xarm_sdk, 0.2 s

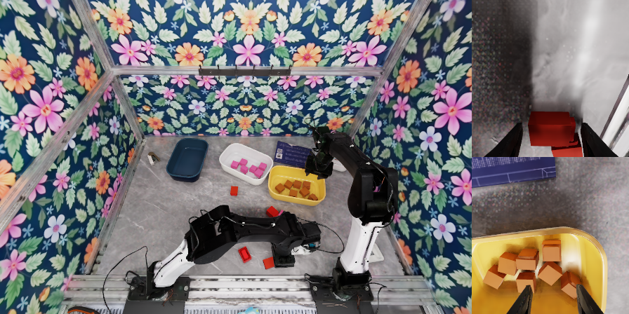R 410 -283 104, 14 0 -99, -34 -94 -5, 45. L 103 -110 19, 0 0 -100, -100 -7 0, 63. Camera -152 50 875, 65 0 -76, 0 -100 0
right.set_servo_cartesian([410.1, -283.4, 103.8, -177.1, -7.5, -20.2])
right.set_gripper_position(404)
left.set_servo_cartesian([103.3, -110.2, 18.5, 179.7, -0.2, -86.1])
left.set_gripper_position(565)

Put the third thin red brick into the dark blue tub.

right.set_servo_cartesian([408.6, -281.6, 103.3, -177.2, -7.4, -19.5])
right.set_gripper_position(405)
left.set_servo_cartesian([104.2, -110.3, 17.7, 179.9, -0.2, -86.1])
left.set_gripper_position(181)
